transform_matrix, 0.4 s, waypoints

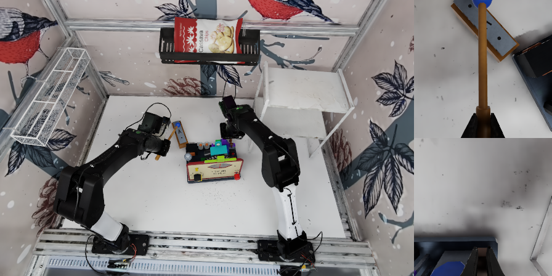R 463 -104 68, 27 3 -96, 12 -99 1, 11. L 366 183 111, 41 -14 -90, -33 -94 0, 13. Camera -108 -19 932, 54 2 -84, 4 -100 0
right matrix: 0.956 0.125 0.266 0.463 0.123 -0.992 0.026 -0.104 0.267 0.008 -0.964 0.068; gripper: 0.011
left matrix: 0.849 -0.332 0.412 0.366 -0.300 -0.943 -0.141 0.183 0.435 -0.004 -0.900 0.111; gripper: 0.013

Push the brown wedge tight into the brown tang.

right matrix: 0.956 0.128 0.265 0.461 0.126 -0.992 0.026 -0.103 0.266 0.009 -0.964 0.068; gripper: 0.022
left matrix: 0.849 -0.330 0.412 0.366 -0.299 -0.944 -0.141 0.183 0.435 -0.004 -0.900 0.111; gripper: 0.000
